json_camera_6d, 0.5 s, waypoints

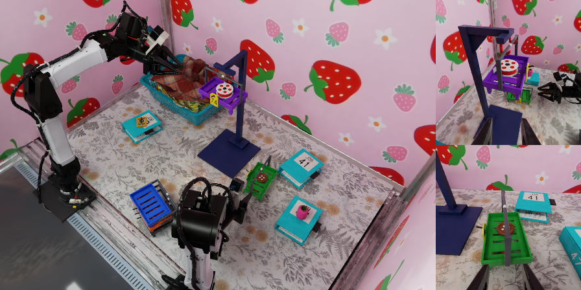R 84 156 1101, 57 -47 68, 81 44 -38, 35. L -129 -238 1066, 90 42 -10, -39 70 -60, 30. Camera 1025, -1 -65 -76
{"right": {"position": [0.084, 0.156, 1.101], "rotation": [0.118, -0.770, -0.627, 0.814, 0.436, -0.383], "gripper": 0.035}, "left": {"position": [-0.129, -0.238, 1.066], "rotation": [0.181, -0.575, -0.798, -0.393, 0.701, -0.595], "gripper": 0.030}}

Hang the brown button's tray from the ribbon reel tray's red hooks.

{"right": {"position": [0.084, 0.156, 1.101], "rotation": [0.120, -0.771, -0.626, 0.813, 0.438, -0.383], "gripper": 0.035}, "left": {"position": [-0.128, -0.236, 1.070], "rotation": [0.191, -0.582, -0.791, -0.391, 0.694, -0.605], "gripper": 0.030}}
